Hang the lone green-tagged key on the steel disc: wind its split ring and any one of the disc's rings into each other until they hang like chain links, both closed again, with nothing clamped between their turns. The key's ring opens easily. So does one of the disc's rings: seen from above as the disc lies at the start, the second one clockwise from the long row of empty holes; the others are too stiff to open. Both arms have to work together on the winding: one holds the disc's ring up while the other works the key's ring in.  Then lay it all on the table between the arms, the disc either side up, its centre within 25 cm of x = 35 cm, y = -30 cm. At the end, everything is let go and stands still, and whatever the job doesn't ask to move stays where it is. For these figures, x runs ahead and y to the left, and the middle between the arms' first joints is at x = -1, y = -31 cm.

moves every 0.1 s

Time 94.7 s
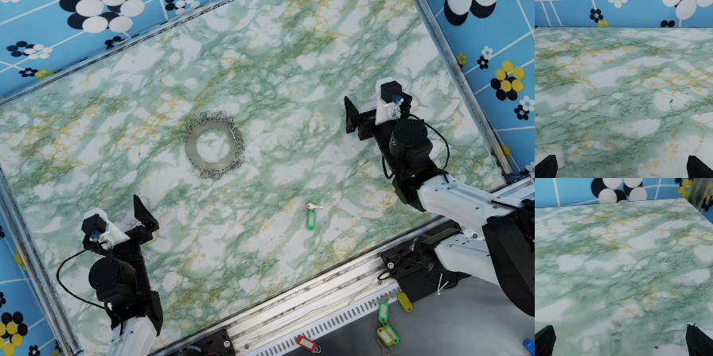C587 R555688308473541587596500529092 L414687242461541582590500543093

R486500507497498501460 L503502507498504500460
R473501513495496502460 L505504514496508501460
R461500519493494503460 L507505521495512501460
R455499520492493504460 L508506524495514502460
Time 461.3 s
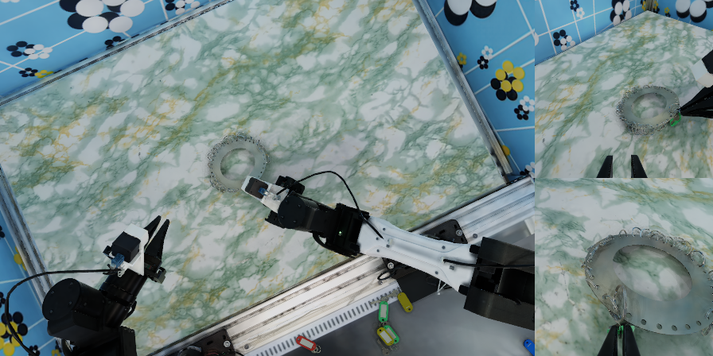C587 R492690252430563533544502590003 L451655237538542582591498458012

R500501500495512494498
R500499501493518492498
R501500504492522490498
R507506506492525487498
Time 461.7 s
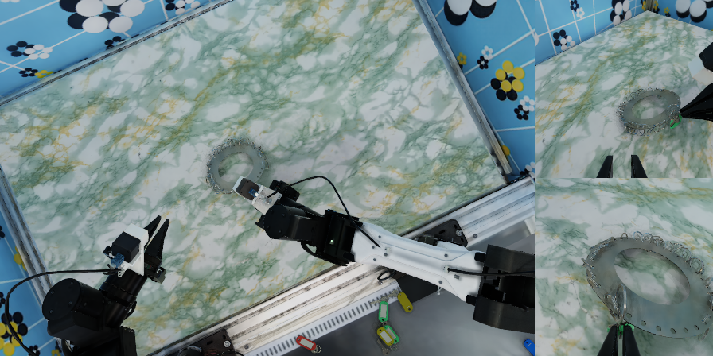C587 R488686251436568537554505584003 L451655237538542582591498458012

R511513507491526485498
R514516507491526484498
R515516507491527484498
R515514507492527484498
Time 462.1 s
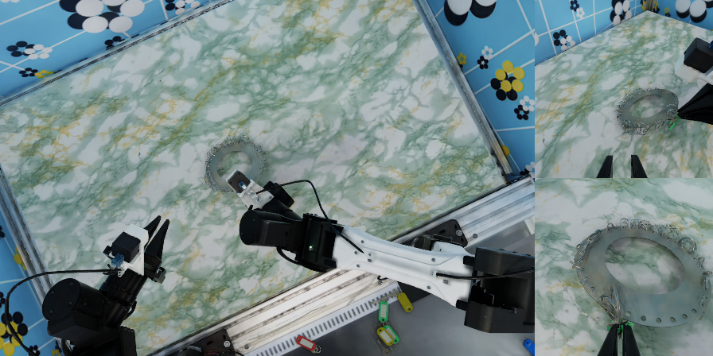C587 R487686251452577541570506571003 L451655237538542582591498458012

R515513506493527484498
R517513506495520486498
R519514506498514489498
R519514506500510491498
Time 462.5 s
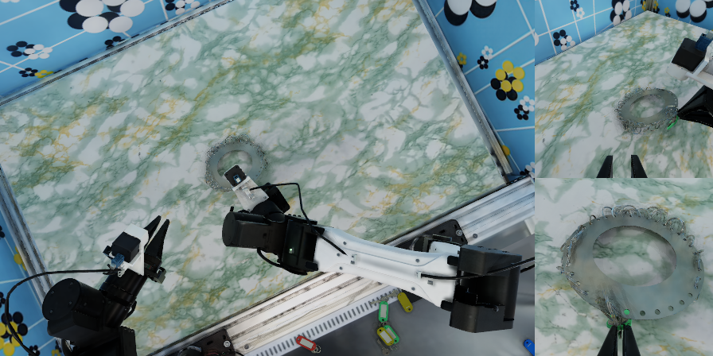C587 R488686251464584542580504560003 L451655237538542582591498458012

R515511506501507493498
R510509506502506495498
R508508506502505496498
R506507506502504496498
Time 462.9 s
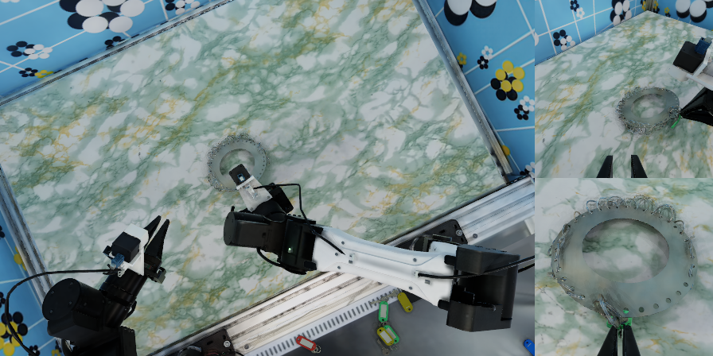C587 R491688251469585543583501556003 L451655237538542582591498458012

R503504504502502498498
R501501503
R500499502
hold
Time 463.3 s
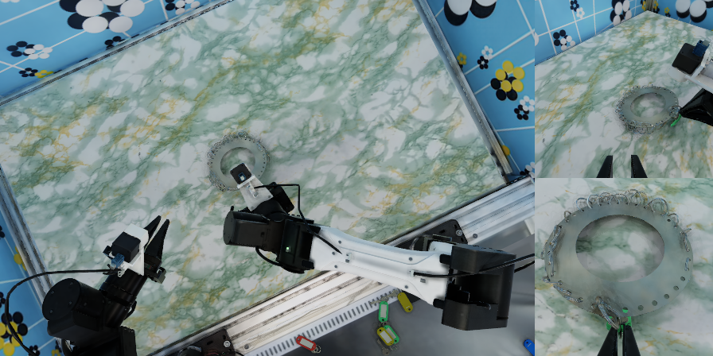C587 R492689252472585545583499555003 L451655237538542582591498458012

hold
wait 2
R494502499500502500498
R488504498500504500498
R483505497500507500498
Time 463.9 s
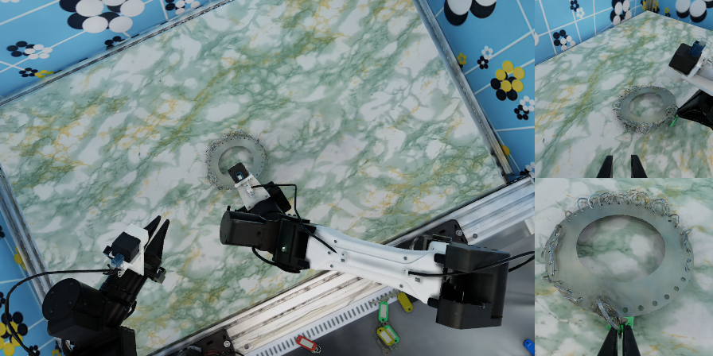C587 R489690252472584546585499553003 L451655237538542582591498458012

R482506495499507500498
R484506494499508499498
R486506495499509499498
R487506496500509498498
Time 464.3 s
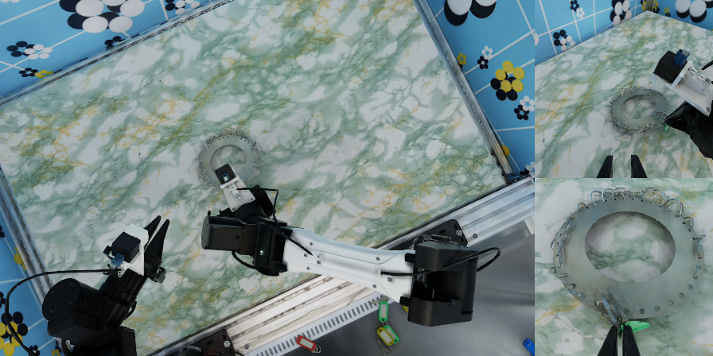C587 R482691251474584547588501547003 L451655237538542582591498458012

R489507495500509498498
R490508495500508497498
R491510495500508497498
R493512495500508496498
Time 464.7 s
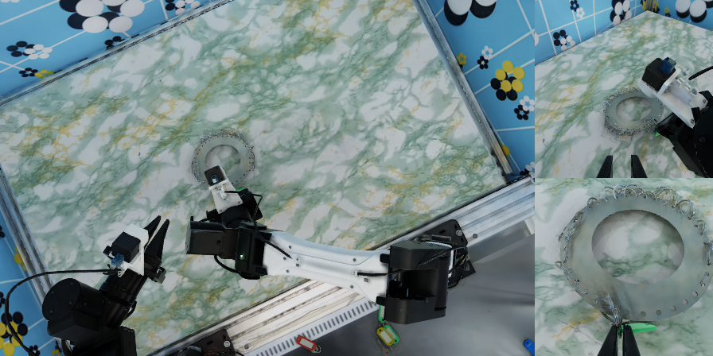C587 R476692250477584549592502540003 L451655237538542582591498458012

R494513496500508496498
R499510497500506496498
R500509497500505497498
R501509497500504497498
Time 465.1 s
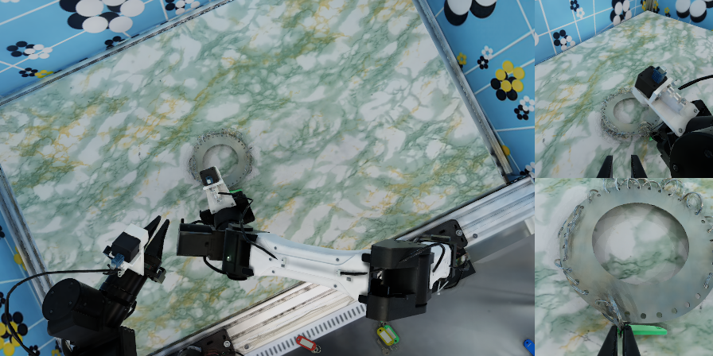C587 R473694250480584550594502534003 L451655237538542582591498458012

R500509497500503497498
R499511496500503496498
R500511496500503496498
R500511496500502496498
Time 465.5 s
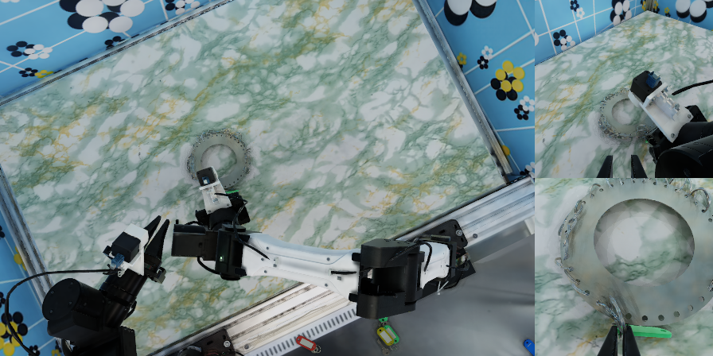C587 R471696249481584551595502532003 L451655237538542582591498458012

R502511497500502496498
R503511497500502496498
R503508498500501497498
R504506498501501497498
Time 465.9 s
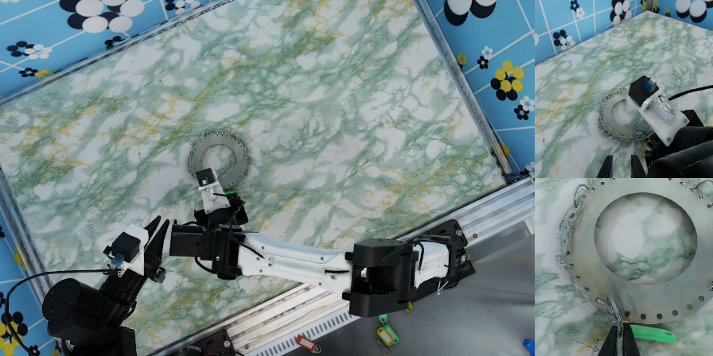C587 R470698249483584551595501530003 L451655237538542582591498458012

R504504498501500497498
R505504498501500497498
R505505497500500497498
R504504497500500497498
R504505498500500497498
R503504498
